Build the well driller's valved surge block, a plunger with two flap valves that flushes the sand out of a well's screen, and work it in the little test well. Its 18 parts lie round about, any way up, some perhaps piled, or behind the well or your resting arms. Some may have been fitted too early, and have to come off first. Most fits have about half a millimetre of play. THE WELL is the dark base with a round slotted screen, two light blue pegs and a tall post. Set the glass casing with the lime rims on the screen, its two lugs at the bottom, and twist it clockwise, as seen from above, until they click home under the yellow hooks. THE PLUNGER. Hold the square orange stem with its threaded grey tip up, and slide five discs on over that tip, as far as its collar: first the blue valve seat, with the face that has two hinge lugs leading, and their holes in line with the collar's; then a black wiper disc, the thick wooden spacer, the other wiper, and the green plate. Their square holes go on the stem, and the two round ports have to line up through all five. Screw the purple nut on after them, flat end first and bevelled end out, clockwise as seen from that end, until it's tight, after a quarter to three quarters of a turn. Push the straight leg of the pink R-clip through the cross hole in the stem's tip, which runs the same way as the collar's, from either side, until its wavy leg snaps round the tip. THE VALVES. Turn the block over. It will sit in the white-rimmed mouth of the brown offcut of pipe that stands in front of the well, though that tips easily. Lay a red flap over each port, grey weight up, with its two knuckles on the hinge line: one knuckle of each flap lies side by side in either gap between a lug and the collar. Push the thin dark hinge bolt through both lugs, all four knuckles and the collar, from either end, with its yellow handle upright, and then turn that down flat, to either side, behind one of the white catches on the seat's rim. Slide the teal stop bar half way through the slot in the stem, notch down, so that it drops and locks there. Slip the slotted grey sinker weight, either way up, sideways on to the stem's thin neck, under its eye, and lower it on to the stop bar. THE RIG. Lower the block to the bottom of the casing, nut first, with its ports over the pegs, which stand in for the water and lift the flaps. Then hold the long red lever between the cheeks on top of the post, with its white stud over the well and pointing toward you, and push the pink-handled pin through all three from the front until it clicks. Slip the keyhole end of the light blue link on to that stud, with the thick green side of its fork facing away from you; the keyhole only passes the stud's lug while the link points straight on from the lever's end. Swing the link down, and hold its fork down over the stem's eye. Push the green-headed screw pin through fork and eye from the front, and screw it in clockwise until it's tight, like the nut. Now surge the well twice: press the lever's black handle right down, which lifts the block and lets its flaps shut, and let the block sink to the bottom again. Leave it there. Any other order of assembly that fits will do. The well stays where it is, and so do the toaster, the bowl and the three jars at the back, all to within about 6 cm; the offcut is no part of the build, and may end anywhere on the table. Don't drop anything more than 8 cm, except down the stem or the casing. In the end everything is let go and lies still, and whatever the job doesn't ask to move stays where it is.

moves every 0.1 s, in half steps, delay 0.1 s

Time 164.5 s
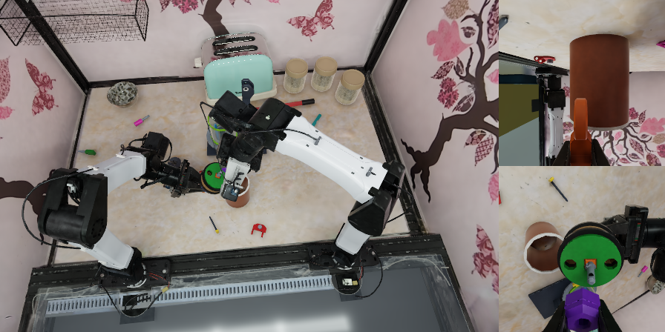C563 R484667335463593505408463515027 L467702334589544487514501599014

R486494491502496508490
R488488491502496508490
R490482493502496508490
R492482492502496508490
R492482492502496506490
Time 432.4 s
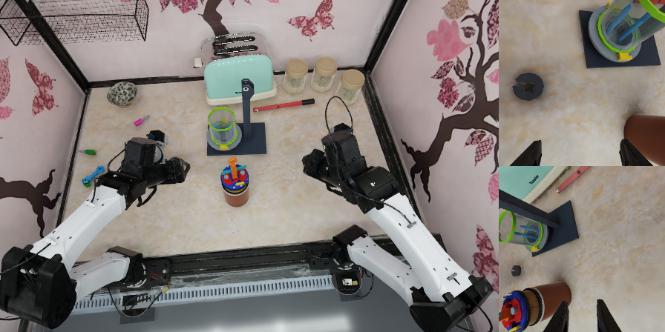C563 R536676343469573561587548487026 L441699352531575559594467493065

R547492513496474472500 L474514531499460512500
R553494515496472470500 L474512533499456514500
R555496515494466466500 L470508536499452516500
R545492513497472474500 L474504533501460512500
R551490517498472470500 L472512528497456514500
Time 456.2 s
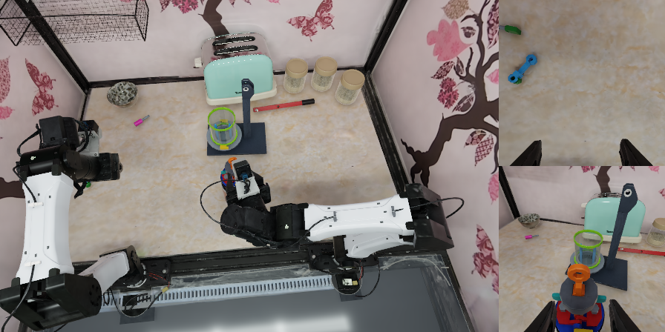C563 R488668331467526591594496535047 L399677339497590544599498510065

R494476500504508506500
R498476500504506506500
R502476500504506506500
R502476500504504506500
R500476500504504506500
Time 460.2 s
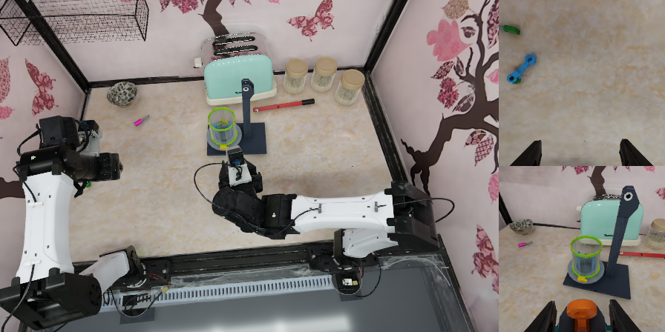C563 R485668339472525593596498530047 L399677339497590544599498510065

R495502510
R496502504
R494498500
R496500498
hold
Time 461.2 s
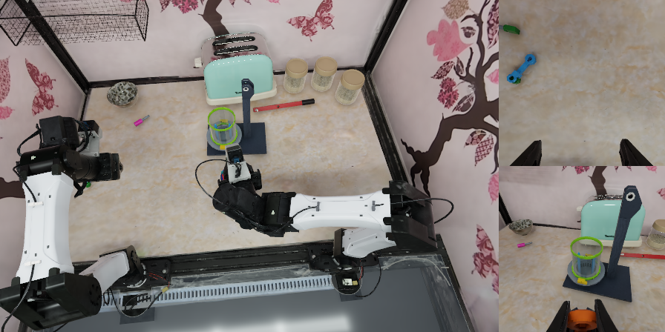C563 R484669341471525592595498530023 L399677339497590544599498510065

R500500500500500500478
R500498500500500500478
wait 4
R500490500 L513502513504504492500
R500480500 L527506524509510484500
R502464498500500498490 L538510536513516479500
R504448498500502496490 L546514545515520475500
R506426500500502496490 L549516547516522473500
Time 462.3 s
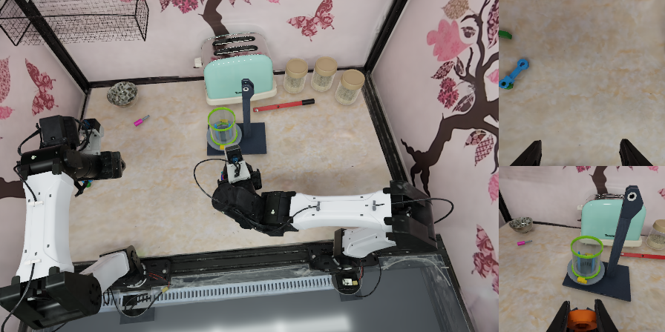C563 R484668341471527592595496531023 L402677341503588547599493507065

R510404503502504500490 L553512547518524473500
R506386504504504508490 L553510547520524473500
R504378504505504516490 L554508545522524473500
R504398504505504516490 L544506537517520479500
R498410528505506516490 L550508541517524477500
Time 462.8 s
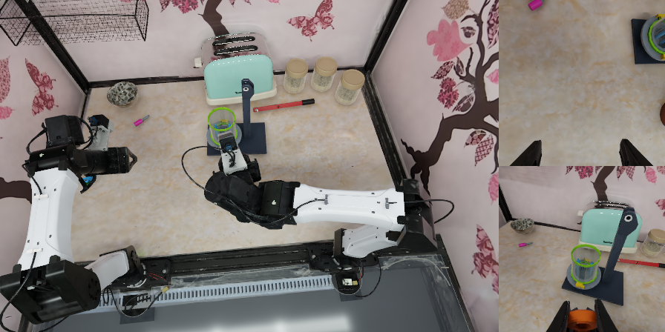C563 R483656341472529591595493532023 L408680348520583553598478497065

R493422552505508512490 L557512547520528473500
R491428560505510512490 L557516545520528473500
R486436569505510512490 L560516543520528473500
R484442573507510514490 L559510545522528473500
R483442585509512517490 L561508548524528471500
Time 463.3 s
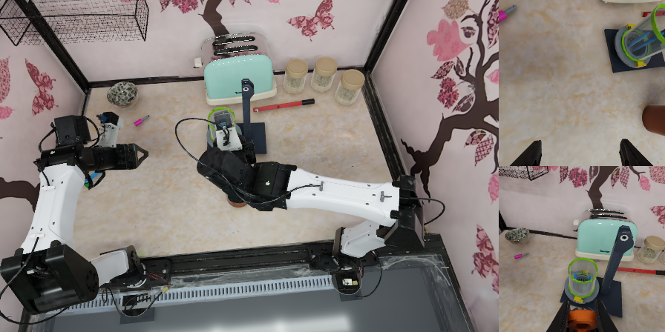C563 R481649350476530592596493527023 L416683355536575556593466485065

R486444565511510517490 L550506535519524477500
R484438565511510519490 L550504533519524475500
R482430569513510521490 L552502535521526475500
R479426585513512521490 L560508539522528471500
R488432565513510521490 L548508529515522477500
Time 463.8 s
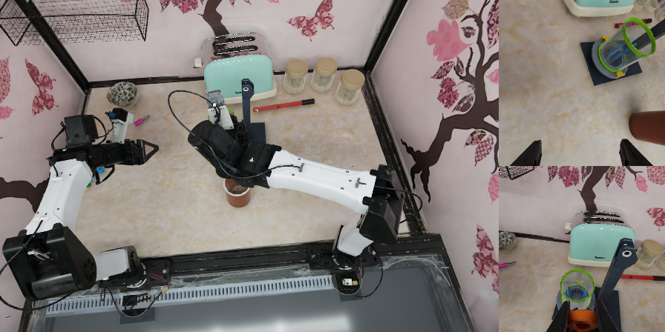C563 R478650365483532593597490521023 L423686362552564557585457471065

R490436566513512519490 L550504529517522477500
R486434567515512519490 L552500531519524475500
R479430583515512519490 L558506533522528471500
R488436563515510517490 L547508525515522475500
R494436566515512517490 L547504523517522475500
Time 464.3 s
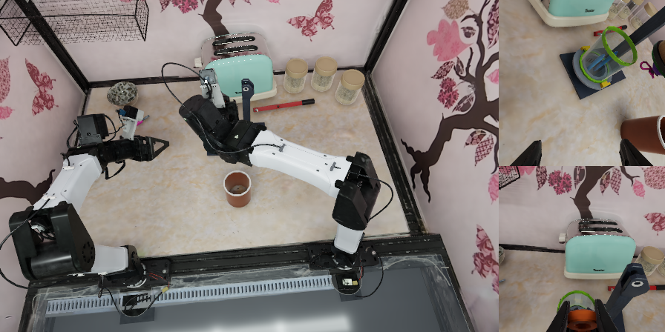C563 R474649380490531595599491514023 L430689368565553555576449459065

R490430570515512517490 L551498525520524473500
R483424585517514519490 L558502529522528471500
R492430564515512519490 L549504519517524477500
R504442534513508515490 L555504525522528473500
R510446507511504511490 L562502532526532469500
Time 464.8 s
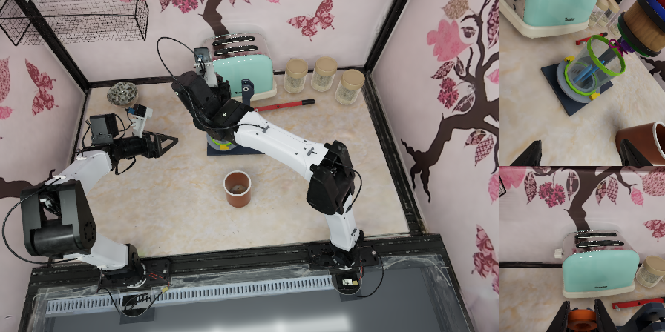C563 R471648395496529596600493506023 L437692374577539551564444447065

R508442500511502513490 L555504525522528473500
R506440498511502515490 L553502521522528473500
R504440498513502515490 L549490519526526473500
R504442498511502515490 L547492517523526475500
R506450498511502513490 L542504508513522479500
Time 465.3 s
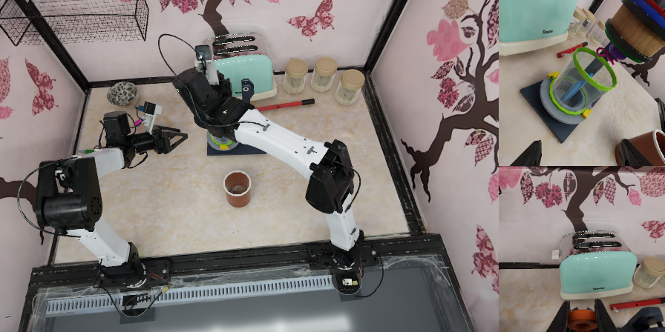C563 R471647395496528596600493506023 L444696381586524545550441436065

R506458498509502511490 L534500502507518482500
R506468498508502508490 L528498502505514486500
R508474496506502506490 L526502499503514488500
R508478496504502504490 L524504499501512490500
R508480496 L522504499501512490500
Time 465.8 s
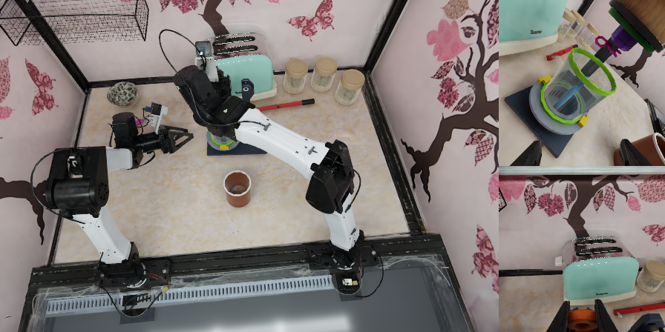C563 R471643395495525597600497506023 L448699383590517540541438434065

R506488496 L522504499499512490500
R502496498 L520504499500512492500
R498504500 L518500497502510494500
R498506502 L516498493504510494500
R498508502 L514494493504510496500
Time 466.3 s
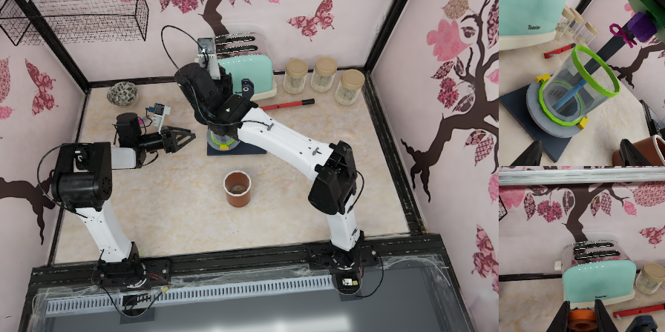C563 R472640395496523597600498505023 L450701384591515538538434435065

R498508502 L514498493504508496500
R498506502 L512498493502508496500
R496506500 L513500491502508496500
R498506502 L511500491502508498500
R498506500 L506500494
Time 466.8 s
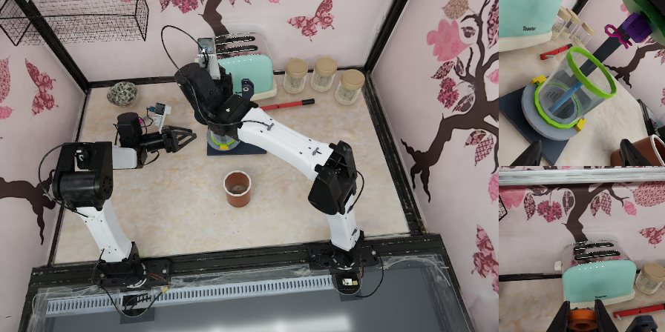C563 R472640395496523597600498505023 L451700383592514536535434433065

R498506500 L502500496
R498506500
R498506502
R498506502
R498506500
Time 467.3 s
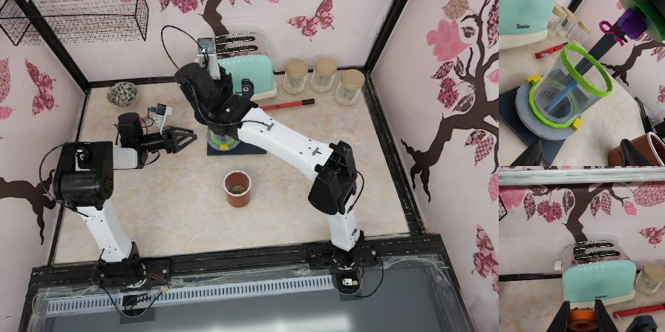C563 R472640395496523597600498505023 L452700383593513534534435432065

R498516500500498500490
R500528500500496502490
R502542500
R504546498500494502490
R504538496502494504490
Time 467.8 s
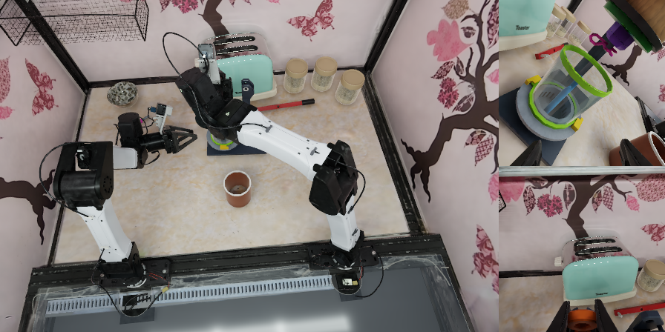C563 R472646395495525597600497506023 L452700383593513534534435432065

R502526496504496506490
R504506498506498506490
R504504498506498506490
R506506498504498506490
R506512498
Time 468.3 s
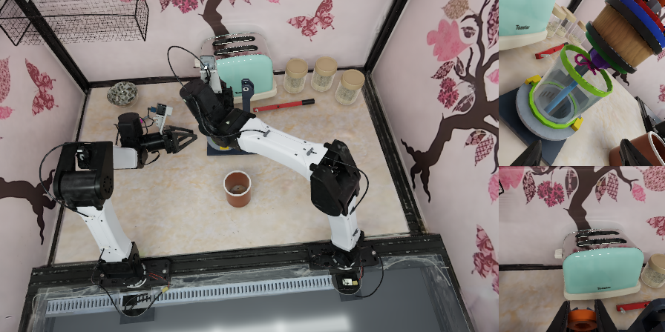C563 R471653394493525597600497508023 L452700383593513534534435432065

R506510498
R506510498
R506512498
R508514498
R508514498500500502490
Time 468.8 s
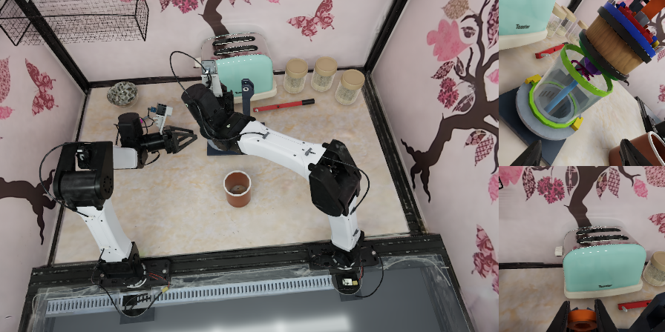C563 R471656394493525597600498508023 L452700383593513534534435432065

R508508498
R506500498
R506500498
R506500498
R506500498
R506500498
R506500498
R506498498
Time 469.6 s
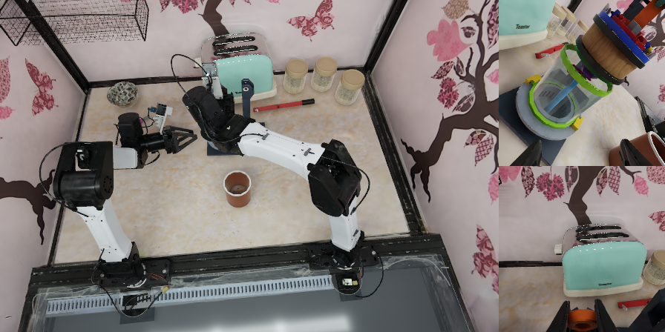C563 R472658394493525597600497508023 L452700383593513534534435432065

R504496500
R504494500
hold
hold
hold
